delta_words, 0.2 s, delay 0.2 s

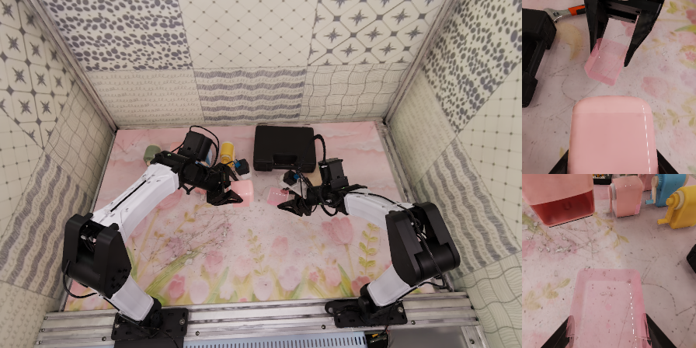R 74 793 425, -83 53 18, 23 4 97, 54. L -66 720 410, 68 73 8, 13 -1 -99, 54. Camera 906, 0 84 55, 100 0 0

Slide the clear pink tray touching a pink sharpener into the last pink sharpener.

R left 11 up 19 near 11 ccw 2 tipleft 2 close 19 L right 18 up 9 near 1 tipnear 1 cw 4 tipright 2 close 18
